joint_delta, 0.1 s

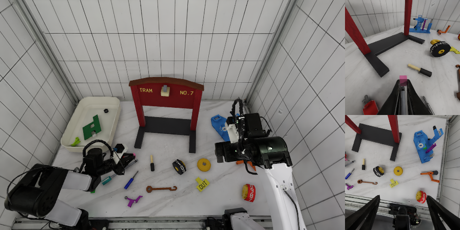R joints 7 62 84 -84 -1 -2, 211 -277 279, 47 7 -88, 15 -99 -1, 92. L joints -12 89 15 48 39 16, 297 135 69, 56 -76 -34, -80 -60 2, 13. Camera -120 -62 880, 64 0 -76, 0 -100 0

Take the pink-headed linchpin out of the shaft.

L486398541351481478487
